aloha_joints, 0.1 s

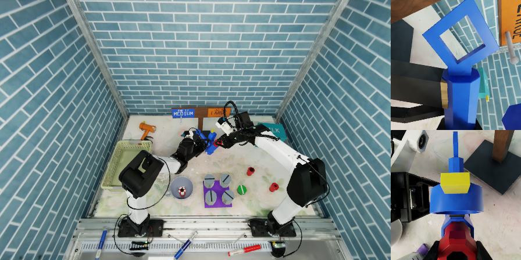R joints 23 97 81 -40 -25 -9, 370 -72 193, 30 59 -75, 68 -68 -27, 36. L joints -35 107 49 43 8 -70, 406 -8 140, 71 -66 -26, -3 -39 92, 23. Camera -128 61 883, 64 -1 -77, 0 -100 1
[-0.612, 1.868, 0.862, 0.746, 0.134, -1.218, 0.24, 0.395, 1.693, 1.420, -0.699, -0.441, -0.154, 0.38]

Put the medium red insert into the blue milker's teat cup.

[-0.613, 1.864, 0.861, 0.748, 0.141, -1.220, 0.00, 0.414, 1.760, 1.509, -0.779, -0.424, -0.185, 0.00]
